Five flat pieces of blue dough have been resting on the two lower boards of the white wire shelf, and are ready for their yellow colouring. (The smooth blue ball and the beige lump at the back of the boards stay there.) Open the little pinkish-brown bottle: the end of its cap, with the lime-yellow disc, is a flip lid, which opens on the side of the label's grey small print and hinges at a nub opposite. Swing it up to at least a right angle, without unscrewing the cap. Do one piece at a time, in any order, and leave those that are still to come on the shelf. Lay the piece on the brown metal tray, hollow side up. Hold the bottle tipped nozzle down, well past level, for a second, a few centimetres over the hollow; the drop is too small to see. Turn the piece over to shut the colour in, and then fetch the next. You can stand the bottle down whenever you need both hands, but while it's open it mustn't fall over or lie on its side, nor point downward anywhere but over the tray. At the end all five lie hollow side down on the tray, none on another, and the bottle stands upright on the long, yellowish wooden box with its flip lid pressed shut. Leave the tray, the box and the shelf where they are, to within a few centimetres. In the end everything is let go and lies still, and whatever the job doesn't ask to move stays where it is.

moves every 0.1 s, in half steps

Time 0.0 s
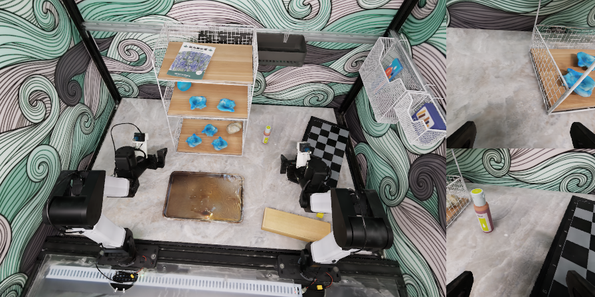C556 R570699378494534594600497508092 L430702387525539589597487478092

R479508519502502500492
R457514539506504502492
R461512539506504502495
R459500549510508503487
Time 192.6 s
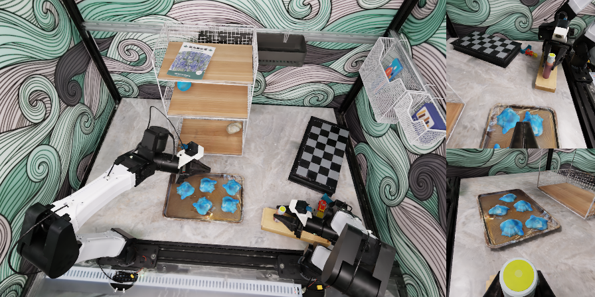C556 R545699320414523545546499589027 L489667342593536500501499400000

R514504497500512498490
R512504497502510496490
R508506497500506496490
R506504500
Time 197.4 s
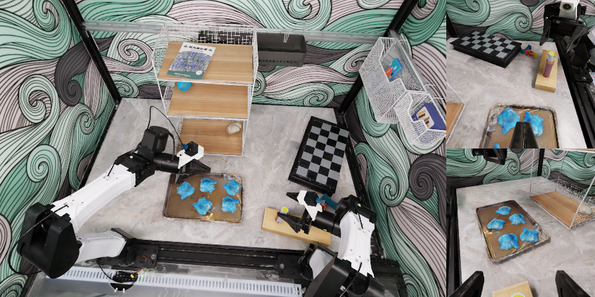C556 R547681320417525550551499586071 L489667342593536500501499400000

hold
hold
hold
hold
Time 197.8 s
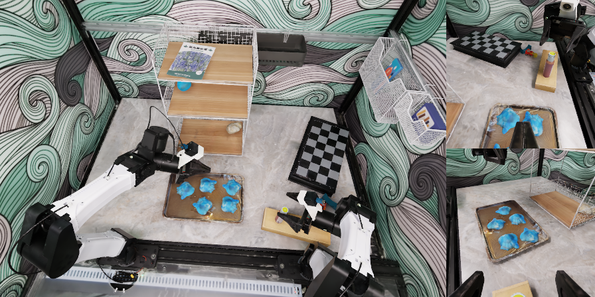C556 R547681320417525550551499586071 L489667342593536500501499400000

done
